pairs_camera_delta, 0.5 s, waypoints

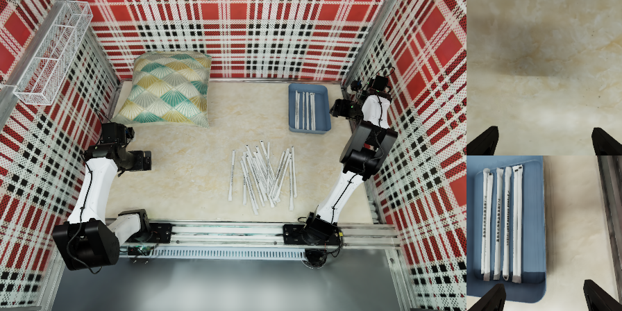R 442 -175 1038, -15 -3 99, 97 19 15, 69. L -352 30 918, -1 14 99, 100 -7 2, 86. Camera 944, -1 -48 -88

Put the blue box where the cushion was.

done
